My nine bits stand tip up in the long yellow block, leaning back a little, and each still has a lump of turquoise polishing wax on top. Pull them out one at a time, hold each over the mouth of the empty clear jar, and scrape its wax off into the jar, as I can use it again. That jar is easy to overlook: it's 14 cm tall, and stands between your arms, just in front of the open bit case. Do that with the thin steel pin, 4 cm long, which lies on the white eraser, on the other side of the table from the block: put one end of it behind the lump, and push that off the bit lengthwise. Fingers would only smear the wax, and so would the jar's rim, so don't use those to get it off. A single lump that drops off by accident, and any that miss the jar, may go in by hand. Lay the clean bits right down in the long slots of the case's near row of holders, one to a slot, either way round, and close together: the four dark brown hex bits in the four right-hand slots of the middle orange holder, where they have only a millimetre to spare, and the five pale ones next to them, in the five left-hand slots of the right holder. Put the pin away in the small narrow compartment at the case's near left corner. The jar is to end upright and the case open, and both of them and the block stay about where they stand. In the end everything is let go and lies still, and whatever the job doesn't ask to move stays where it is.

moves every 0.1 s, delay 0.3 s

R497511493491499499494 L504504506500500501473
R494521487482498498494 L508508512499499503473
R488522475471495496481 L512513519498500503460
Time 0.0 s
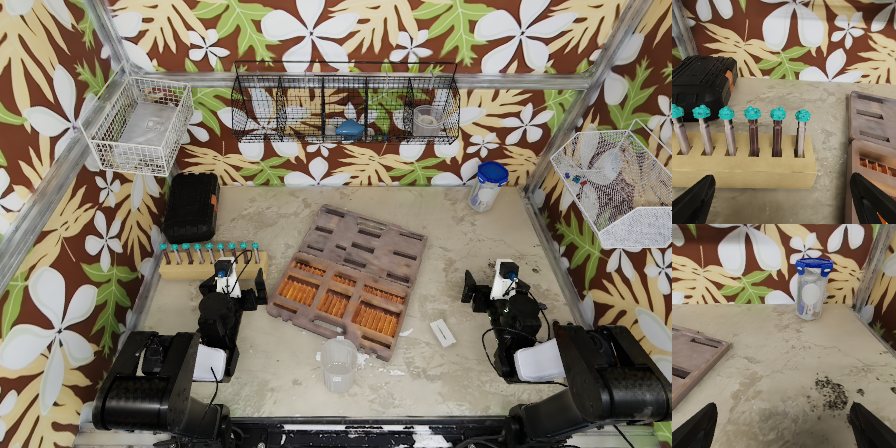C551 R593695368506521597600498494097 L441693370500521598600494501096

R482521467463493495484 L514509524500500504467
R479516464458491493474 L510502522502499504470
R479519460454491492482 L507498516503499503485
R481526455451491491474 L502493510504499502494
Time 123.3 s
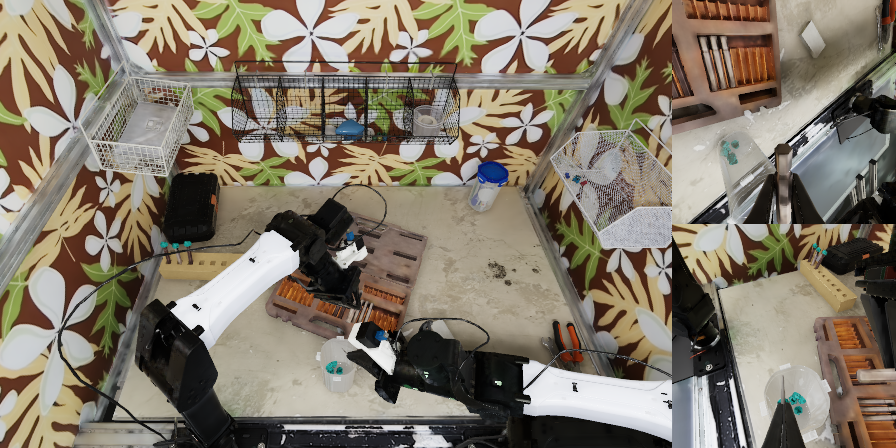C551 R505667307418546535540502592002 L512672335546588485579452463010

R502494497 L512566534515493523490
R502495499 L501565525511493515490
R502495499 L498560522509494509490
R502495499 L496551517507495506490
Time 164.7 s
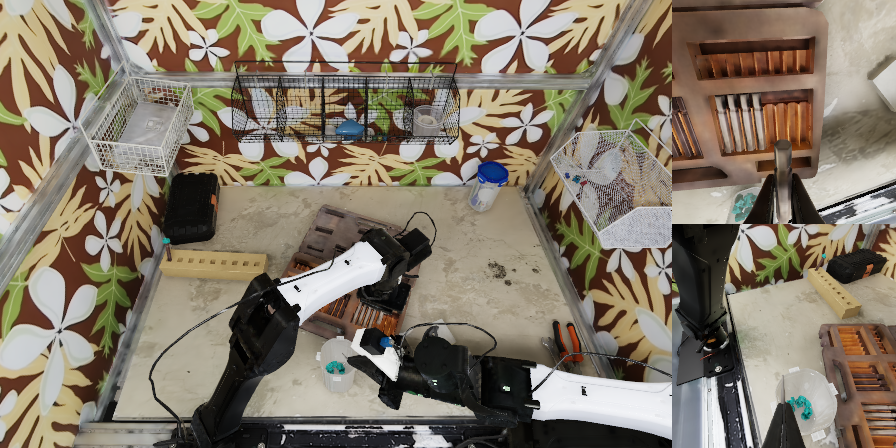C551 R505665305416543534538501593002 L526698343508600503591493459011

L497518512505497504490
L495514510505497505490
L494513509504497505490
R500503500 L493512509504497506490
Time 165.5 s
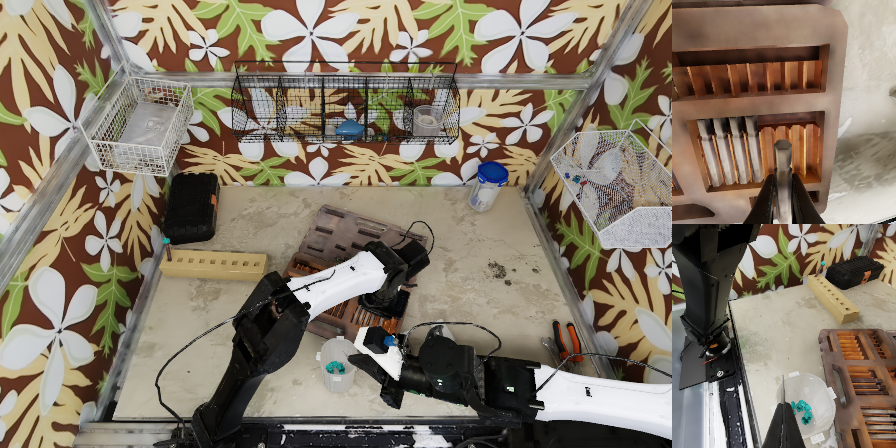C551 R505663304415541534538502593002 L528706345509599505591494460011

L497503503
hold
L500498501
L501498500
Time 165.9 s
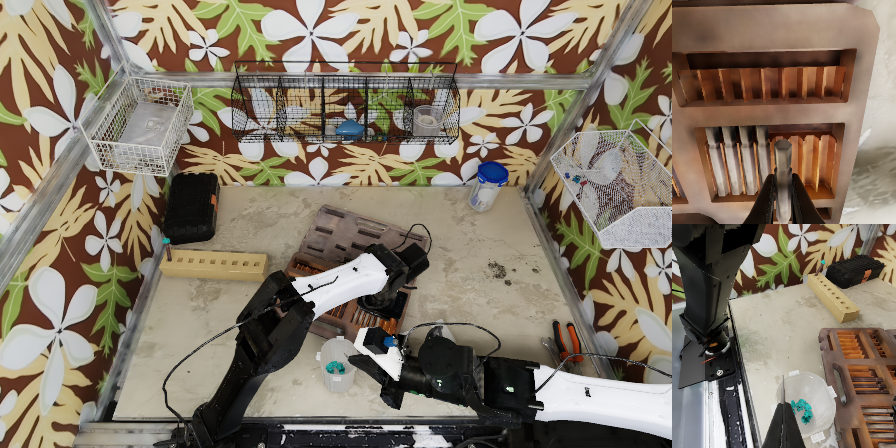C551 R505663304415541534538502593002 L526710347504600507592499462011

L501498500
L501498500
L501498500
L502498500
L502498500
L502498500
L502498501
L502498501
L503501502501500498490
L505505503501500497490
L503510502
L500514501
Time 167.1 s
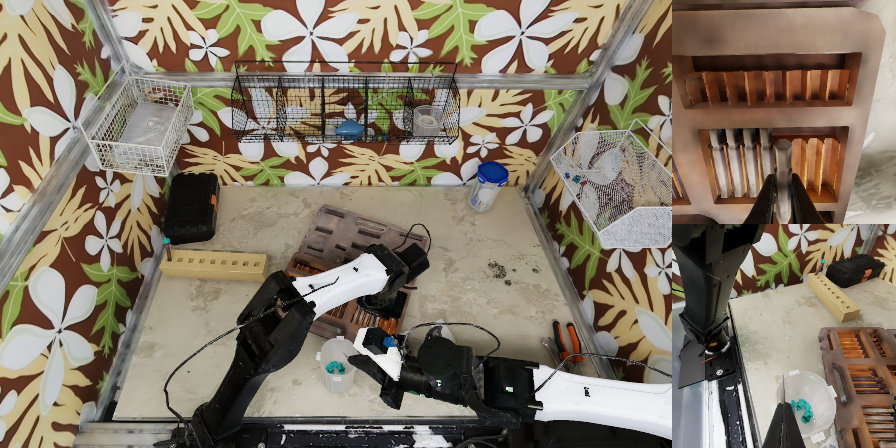C551 R505664304415541534538502593002 L526710347503600508593500462011

L496517498499500501490
L494516497
L495513497
L495511497
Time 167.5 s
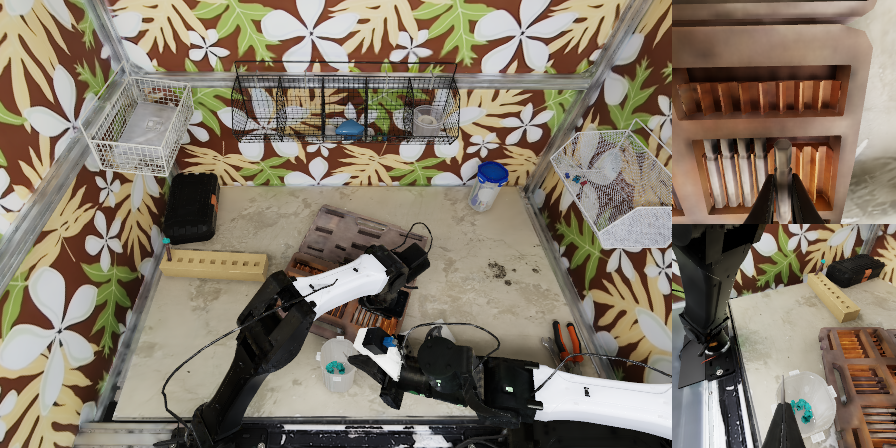C551 R505664304415541534538502593002 L527711348506599510593498462011

L495509496
L494508495
L493508493
L493507492
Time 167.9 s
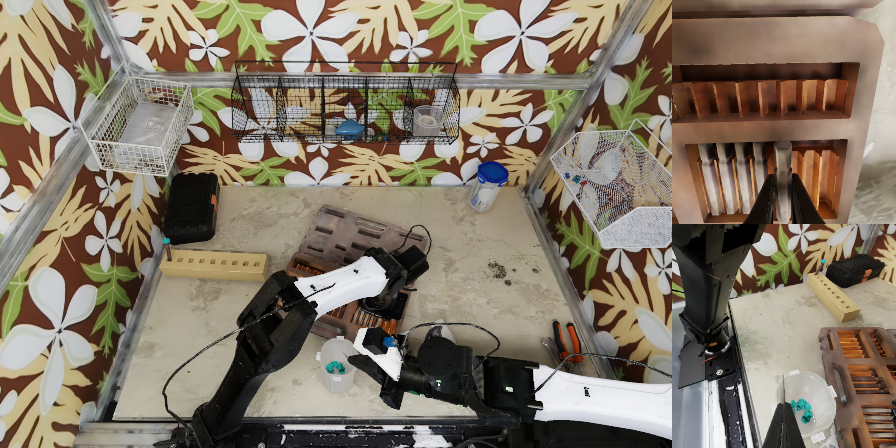C551 R505664304415541534538502593002 L527712348506599510592498462011

L494505492
L494502493
L494502494
L494502494
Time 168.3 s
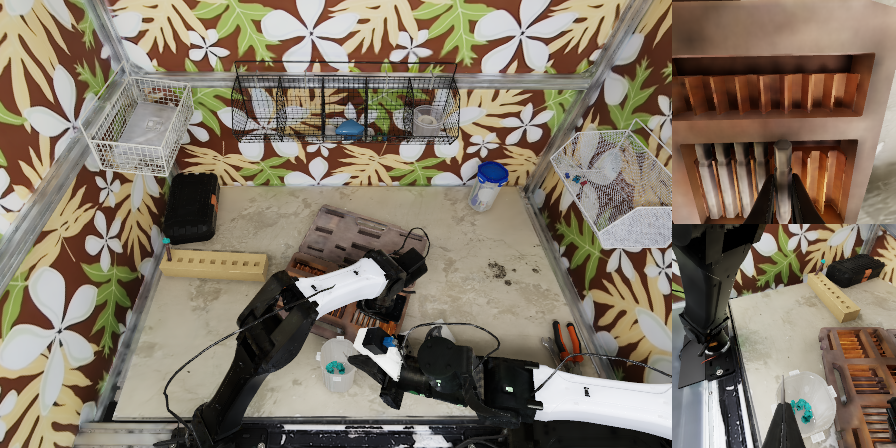C551 R505664304415541534538502593002 L526714347505599509593499462011

L494502494
L493502494
L494502494
L495501495
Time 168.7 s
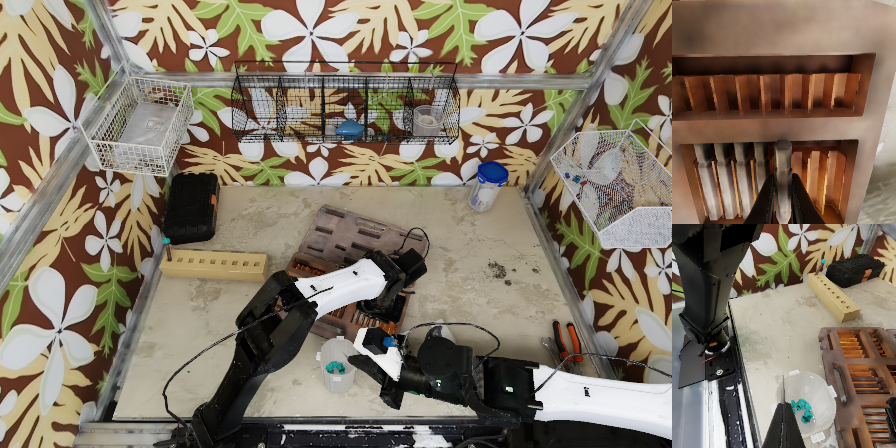C551 R505664304415541534538502593002 L526714347506599510593499462011

L495501495
L495501495498499502490
L495501496498500502490
L495501496498500502490
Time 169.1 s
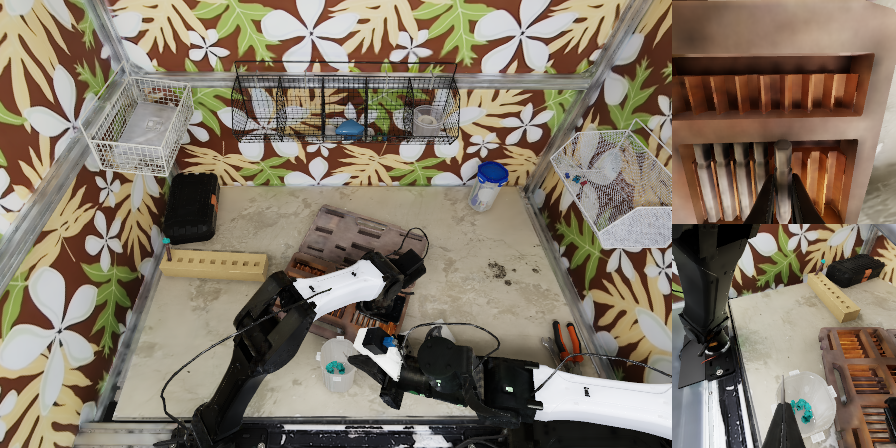C551 R505664304415541534538502593002 L526714347507599511593498463011

L495501496498500502490
L495501496498500502490
L496501496498500502490
L498501498
hold
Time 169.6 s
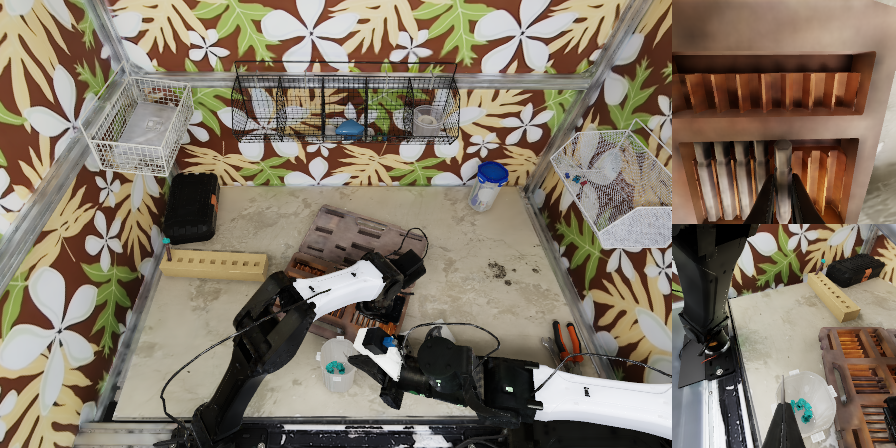C551 R505664304415541534538502593002 L526714347506599511593498463011

hold
L500500500499500500514
L500499500499500500506
hold
L500499504
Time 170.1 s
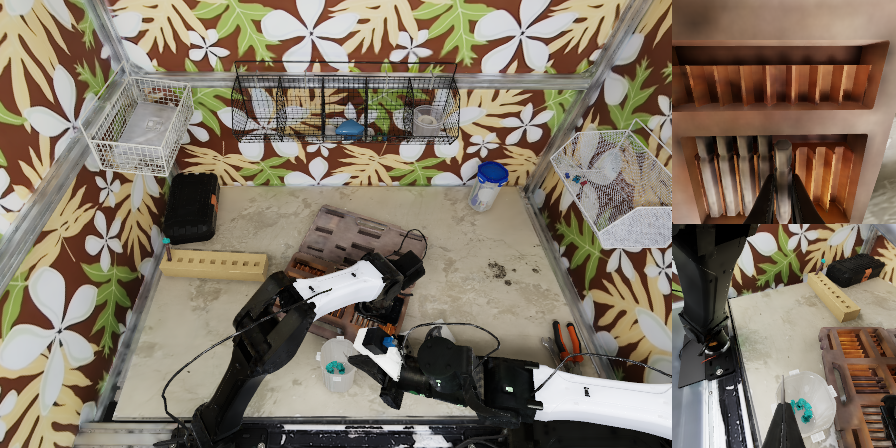C551 R505664304415541534538502593002 L525714346505599510593499463011

L503499507
L504499507503500499500
L504499507
L504499507503500499500
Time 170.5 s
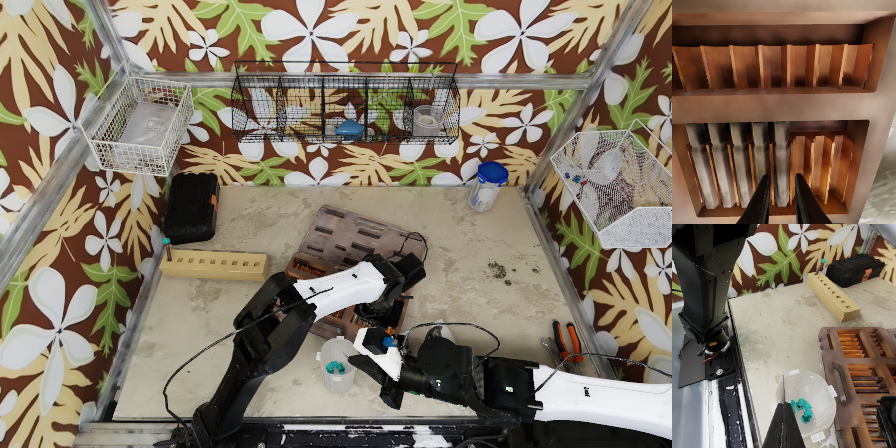C551 R505664304415541534538502593002 L524714344504600507593499462016

L503499507
L501491504501500499500
L499482501500500500500
L496463503502500499500
L494448504503500498500
L472449512510500496500
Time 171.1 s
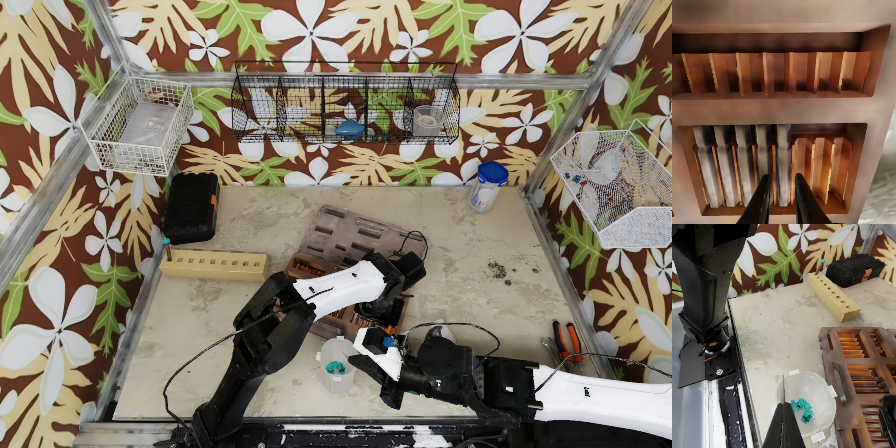C551 R505664304415541534538502593002 L524713345504600508593500463016

L452453520517499493500
L429468522520498493500
L425482525522498493500
L428492528523500493500
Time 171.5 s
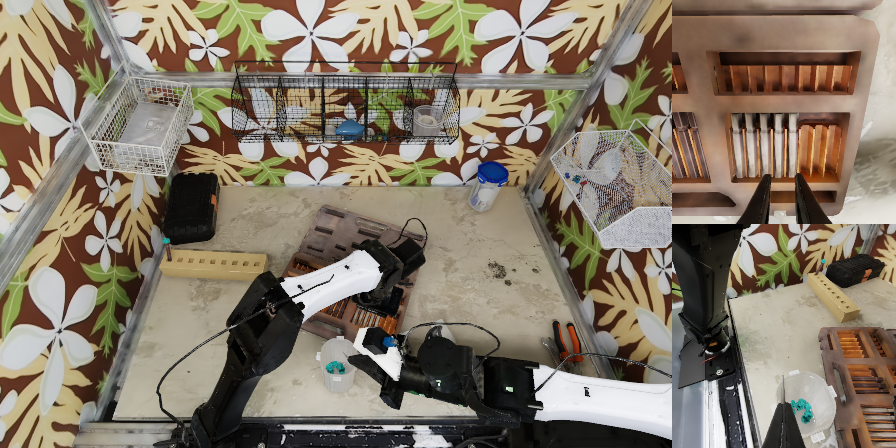C551 R505664304415541534538502593002 L520703348505599512593500464016

L431495529524501494500
L433492531525502493500
L434489532526502493500
L435488532527503493504
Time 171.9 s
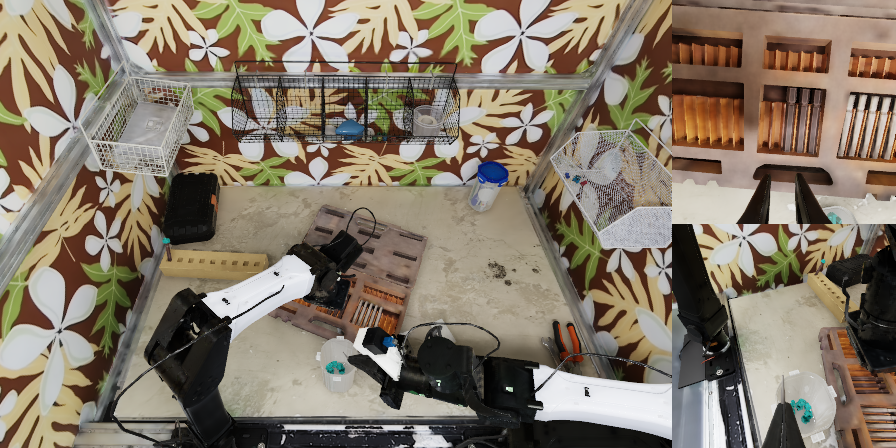C551 R505664304415541534538502593002 L491699353506596528596503471016

L437488531527505492500
L438488531527506492500
L439486532528507493500
L440484532529508494500
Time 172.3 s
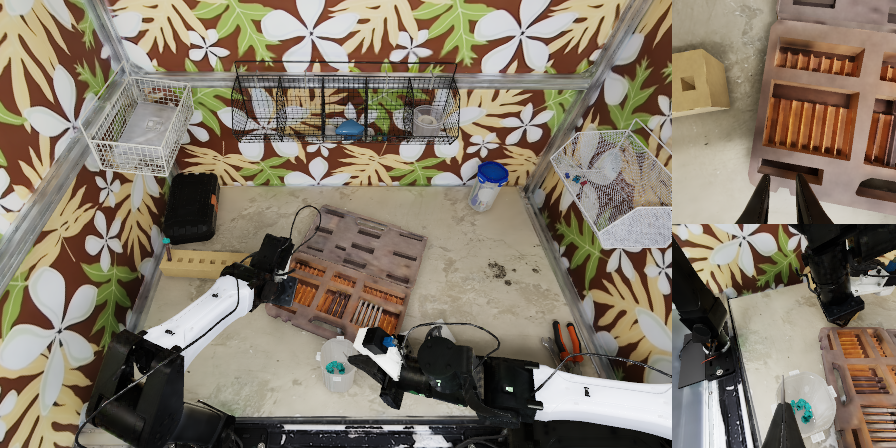C551 R505664304415541534538502593002 L462699360506588546598505480018

L440483532530508495500
L439482532530508496500
L438485533529508497500
L441487530527508497505
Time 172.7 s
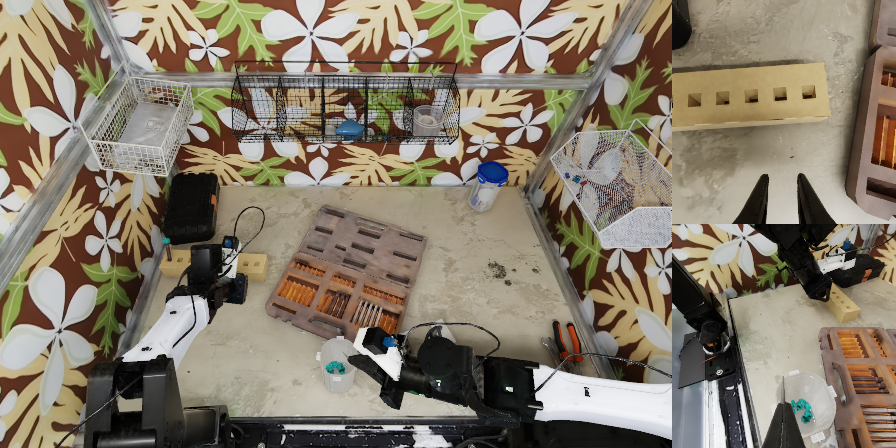C551 R505664304415541534538502593002 L434700366505578562599503489019

L444486529527507498505
L451479529526507500500
L454474530526506502500
L468472526523507503500
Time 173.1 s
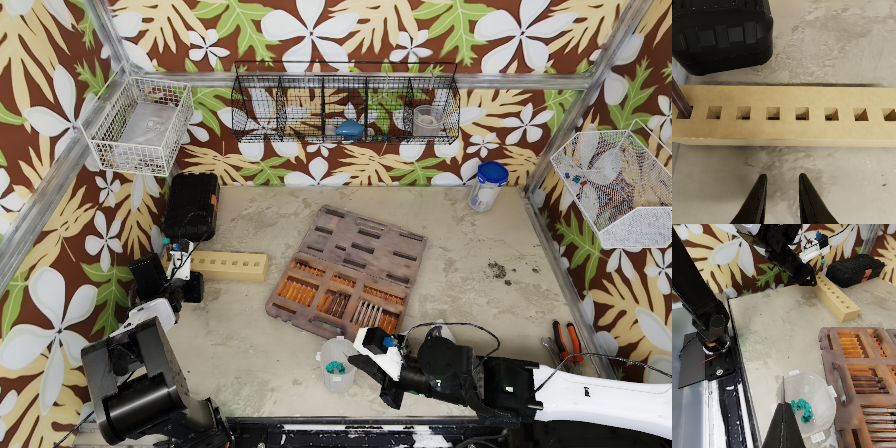C551 R505664304415541534538502593002 L408703371504566575600498496023

L478475521519507503500
L486479517515507503500
L487482515513506502500
L493484512511506502500
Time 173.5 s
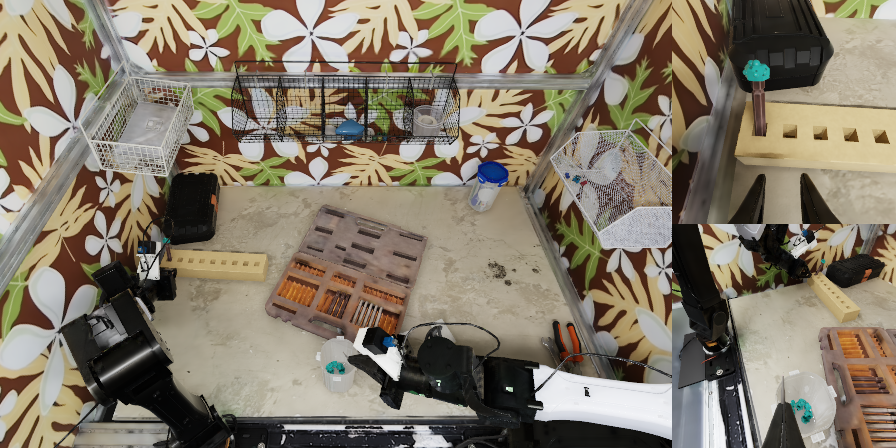C551 R505664304415541534538502593002 L391703377503555584600496499024

L499485510510506502500
L505485508509506503500
L506485508508506503500
L506487507507505502500
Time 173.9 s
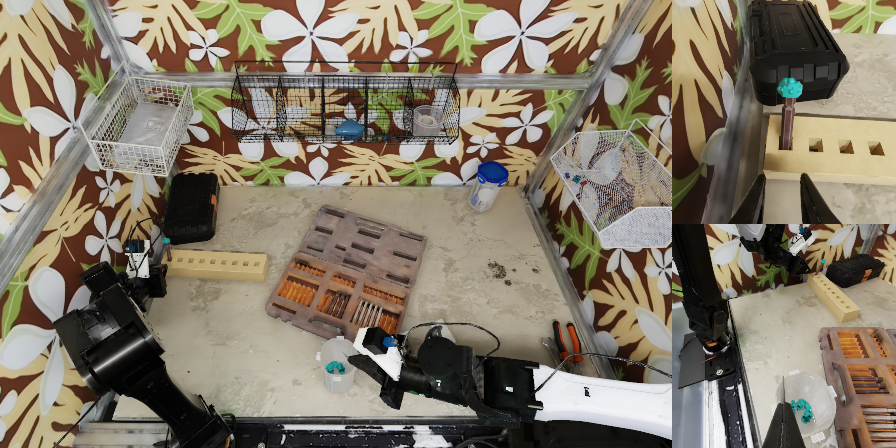C551 R505664304415541534538502593002 L386702379504550587600496498024

L506488507507505502500
L505489506506505502500
L504493504504503501500
L504497502502502501500
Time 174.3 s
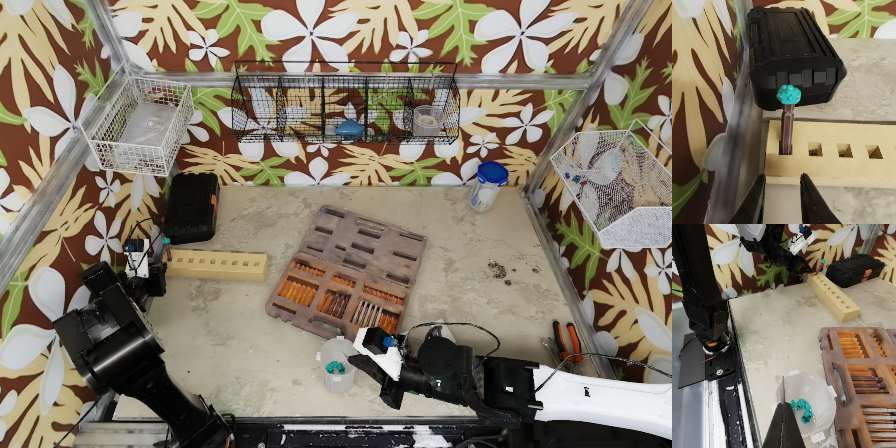C551 R505664304415541534538502593002 L386701380505547588600497497024

L502499501
L502501500
L501502499
L501502499
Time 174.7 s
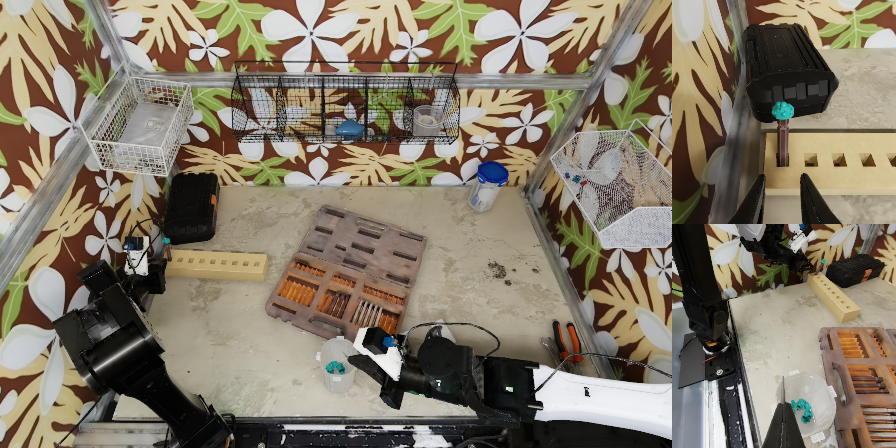C551 R505664304415541534538502593002 L386698381507543590600499493024

L500502498
L500502498
L500502498
L500502499
L500502499
L501502499
L500504506
L500506513
L499508520
L496507525
L493502526502499501500
L492500525503498502500
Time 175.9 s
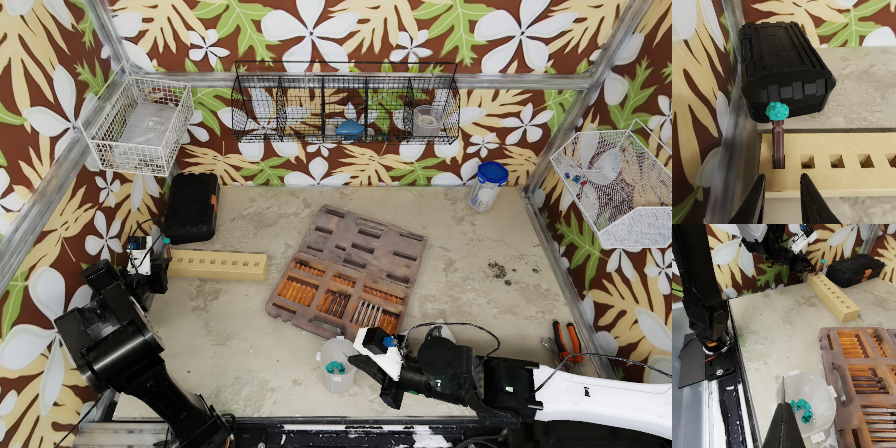C551 R505664304415541534538502593002 L388700382508544589600498492024

L493499521503498502500
L494499518502498501500
L493496513502498501500
L494495510
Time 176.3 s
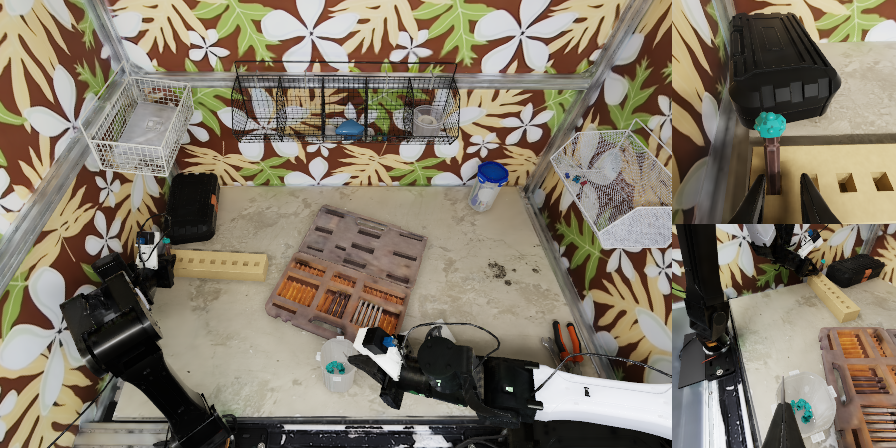C551 R505664304415541534538502593002 L389704388509545589600498491024

L494495507
L494495507
L494495507
L495496506
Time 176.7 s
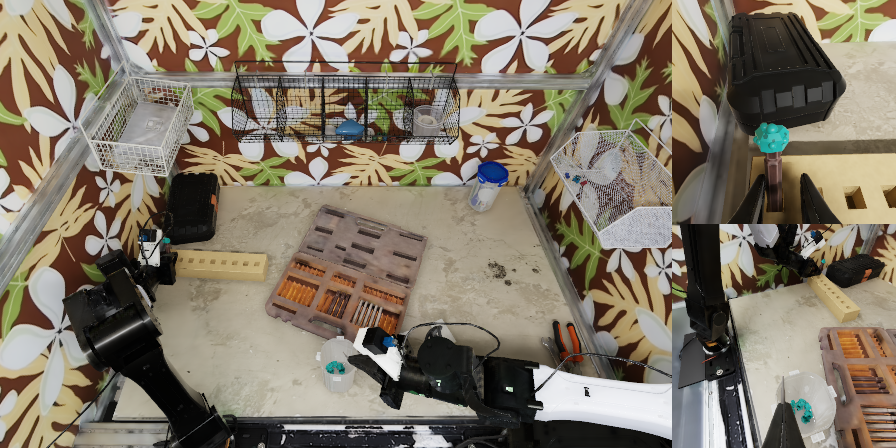C551 R505664304415541534538502593002 L389704390509545589600498491024

L497497503
L498499501
hold
hold
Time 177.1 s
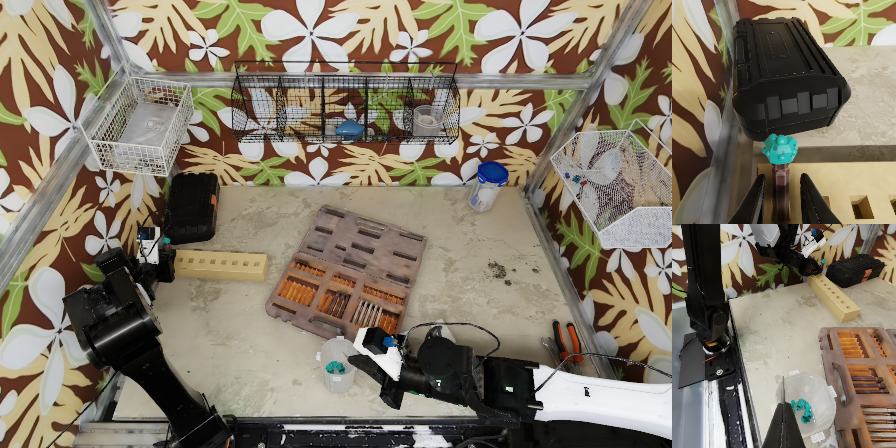C551 R505664304415541534538502593002 L387703392508544589600499492024

hold
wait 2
R498507500499500497499 L500500500500500500476
R496514501499500495499 L500500500500500500476
R495522501498500493499 L500490502506500500490
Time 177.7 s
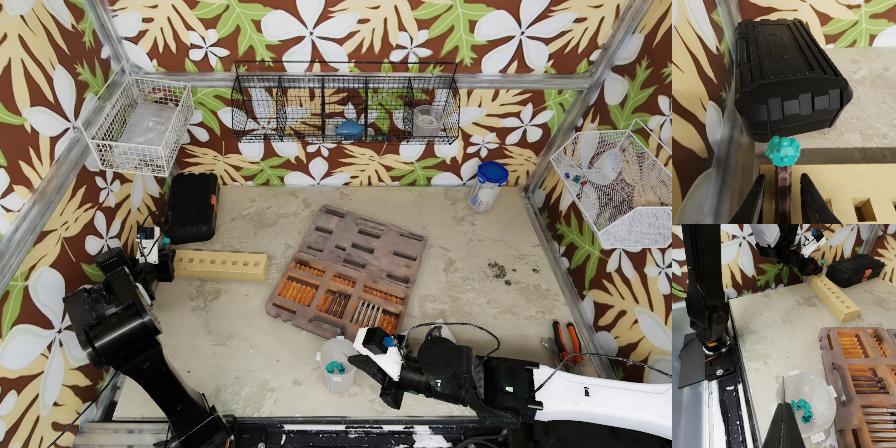C551 R505664304415541534538502593002 L387703392508544590600499492024

R494525501498500492499 L500481504512501500490
R496521501498500493499 L501476505517501499490
R497516501498500495499 L505474503519502498490
R499508500 L506467504513502498490
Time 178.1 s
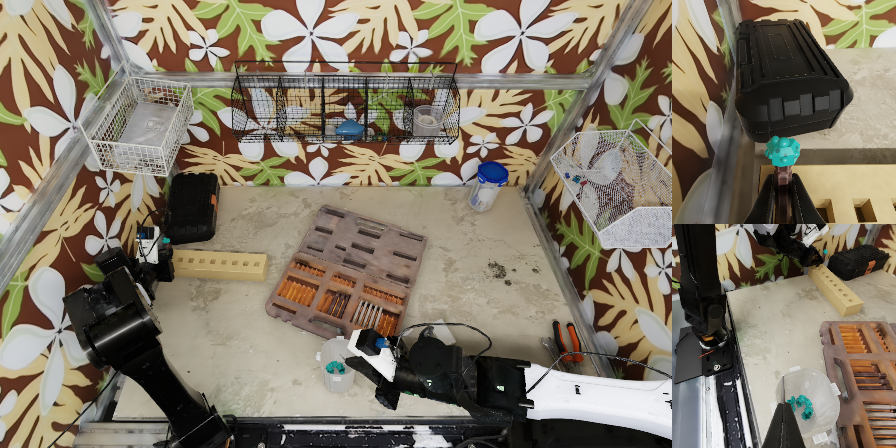C551 R504668305418546533538501593002 L387703392507542590600498493011

R500503500 L507458505508502498490
L514448502502504497490
L520436499498506497490
L541444478489511494490
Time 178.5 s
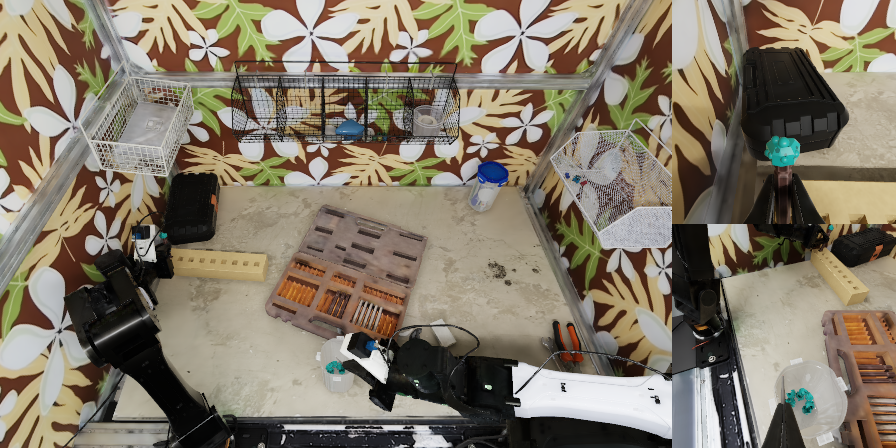C551 R503672305420550532538500593002 L387699394507532594600496494011

L560464457480516490490
L573489438471519487490
L578503430467521485490
L580507427466521484490
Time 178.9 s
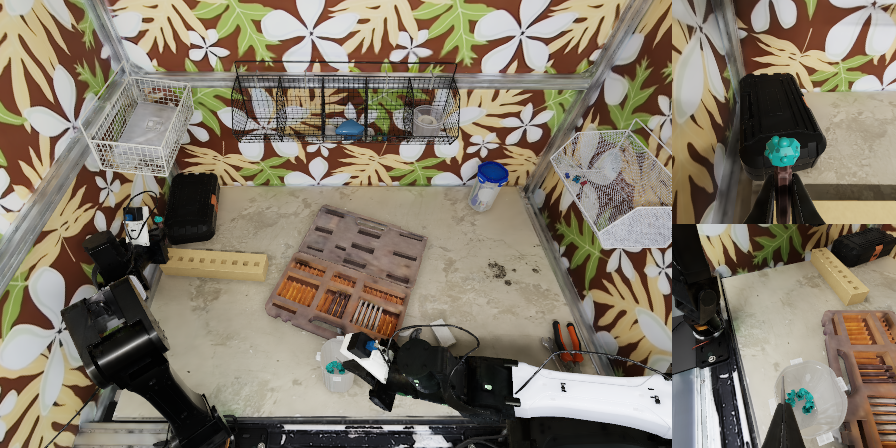C551 R503672305420550532538500593002 L392681393511534593599495490011

L580504425466521484490
L580500424467521484490
L579496423468520485490
L579494423469520484490
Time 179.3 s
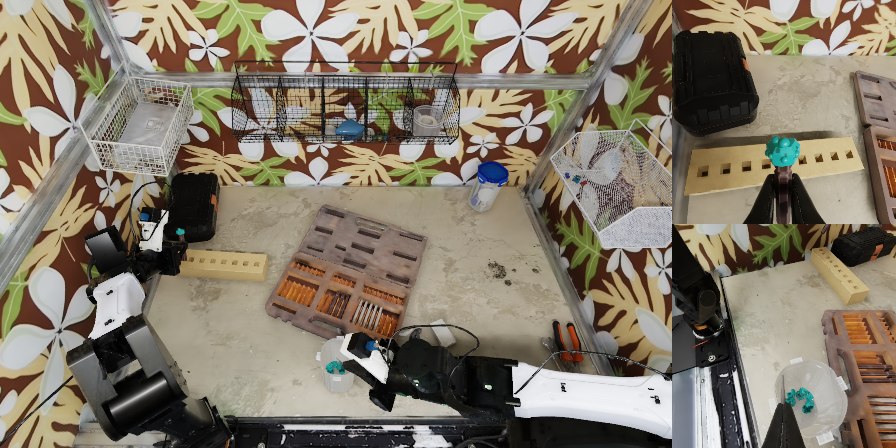C551 R503672305420551532538500593002 L412678376530556577595480477011

L578493422469519485490
L575491423469518485490
L572490424468517485490
L570489425468515486490
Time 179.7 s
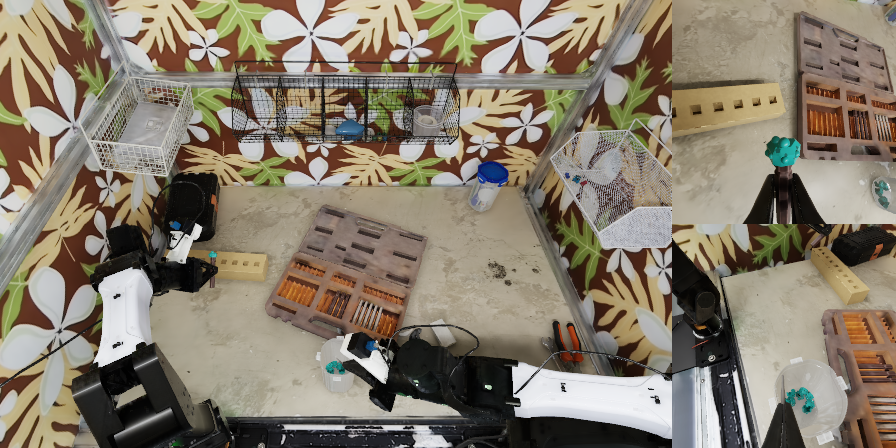C551 R503672305420551532538500593002 L434677358550570550586461468011

L569488427468514486490
L569487427467513485490
L568488426465511484490
L565492430466508486490
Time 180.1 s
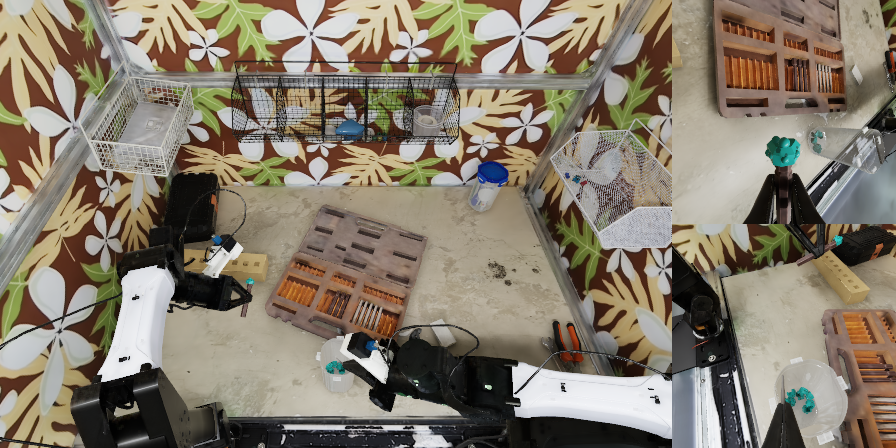C551 R503672305420551532538500593002 L456676339565574518574444464011

L562495435468506488490
L554496446476503490490
L548498456483500491490
L538500465488498494490
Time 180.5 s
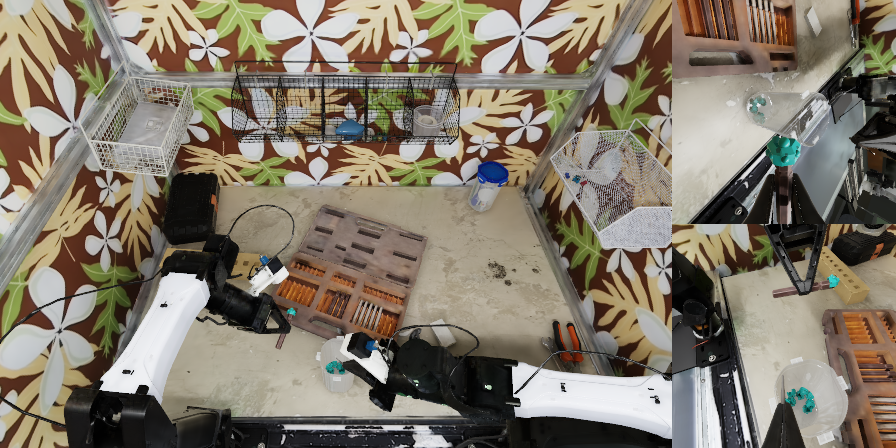C551 R503672305420551532538501593002 L478675320571569485562429468011

L530501471491497495490
L520500479493497496490
L512501483494497498490
R499506500500500498499 L505501489495498499490
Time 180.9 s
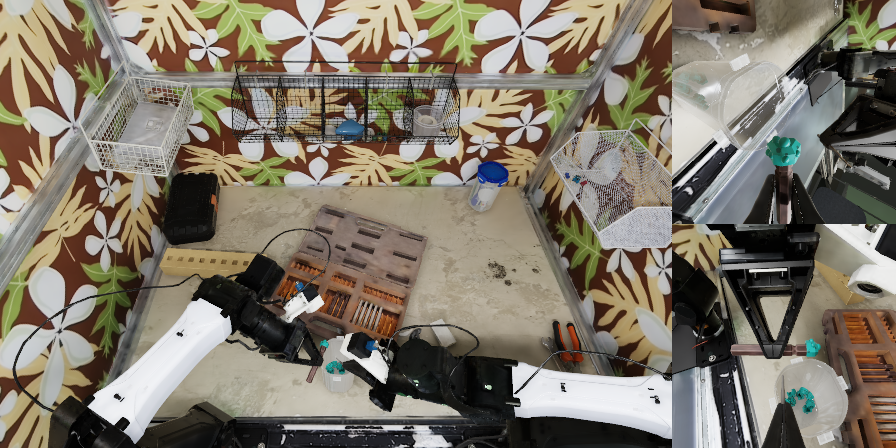C551 R503672305420551532538501593002 L493676306573563472557422474010

R497512500500500496499 L501502492496498499490
R497515500499500495499 L498503493496499500490
R498514501499500496499 L497503492496500500490
R499506501 L496503491497500500490
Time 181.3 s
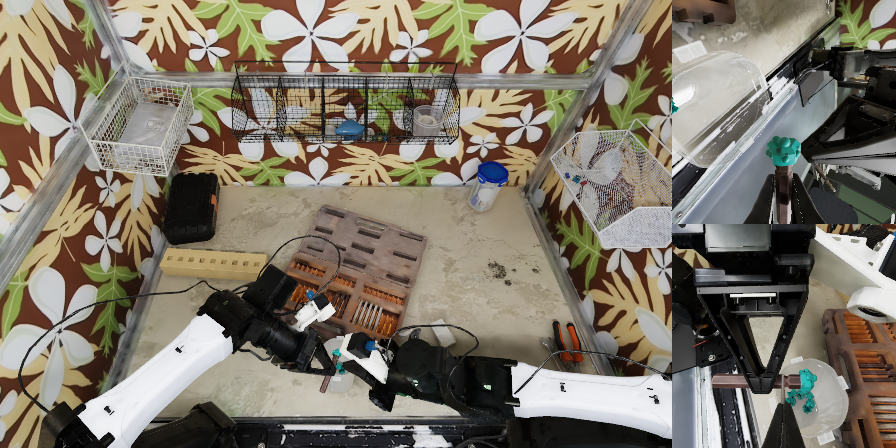C551 R503673305421552532538500593002 L498675302575560471555420477010

R499503500 L497502491497501500490
R499502500 L497501492
L498499494
L498500494
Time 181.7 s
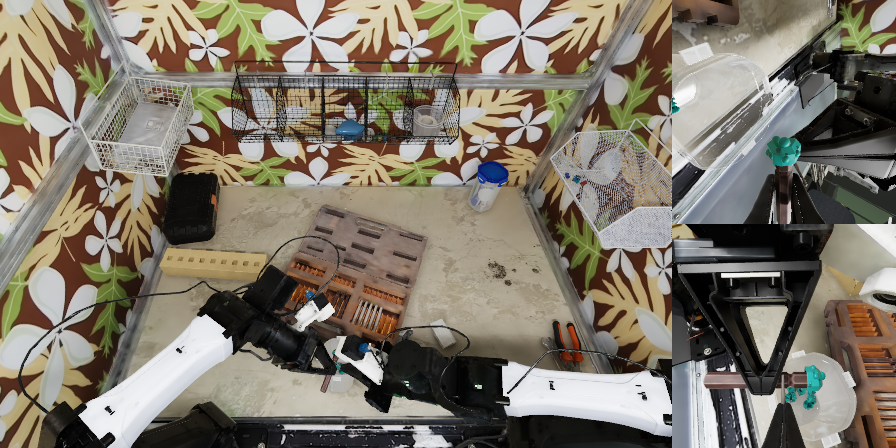C551 R502677305423555531538500593002 L498676302575560472556420479011

L498500495
L499500497
hold
hold
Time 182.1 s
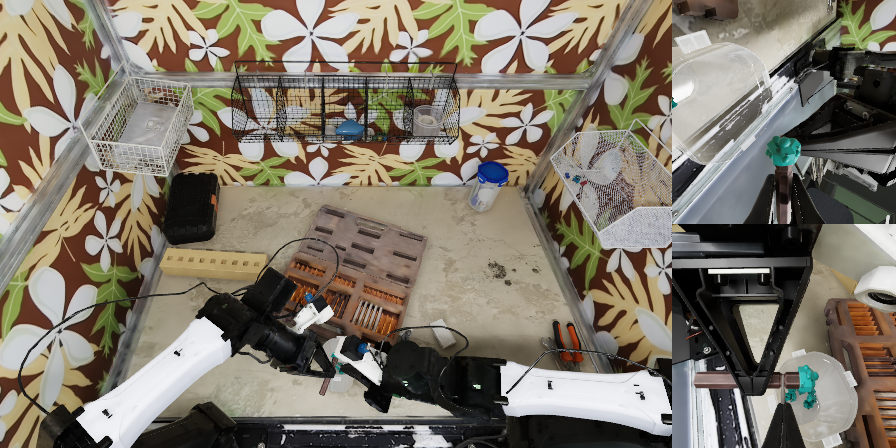C551 R502677305423556531538500593002 L498676301575560471556420479011

hold
hold
R500501500501500499499
R500503500
